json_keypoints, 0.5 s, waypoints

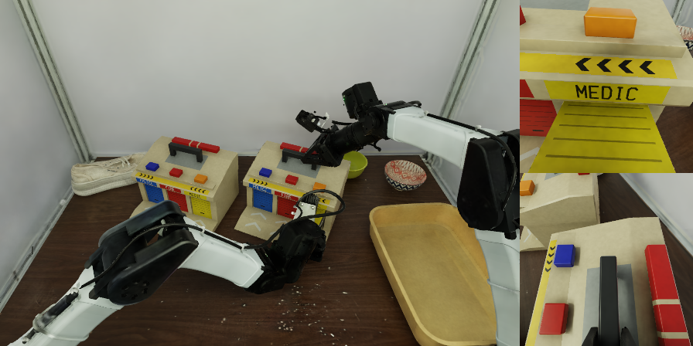R 502 -115 173, 31 69 -65, 91 -42 -1, 14. L 376 -117 58, 87 -40 -30, -40 -91 4, 0. Camera -177 16 669, 78 -1 -63, -1 -100 0
{"right": {"points": [464.8, -197.9, 251.8, 486.5, -107.8, 173.7, 517.4, -122.0, 173.3]}, "left": {"points": [271.9, -69.4, 93.1, 372.2, -126.1, 58.1, 380.3, -107.8, 57.2]}}

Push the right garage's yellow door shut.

{"right": {"points": [466.2, -197.7, 244.9, 493.4, -110.2, 166.7, 511.6, -118.5, 166.3]}, "left": {"points": [305.0, -82.1, 68.8, 403.3, -137.7, 27.0, 411.5, -119.5, 27.0]}}
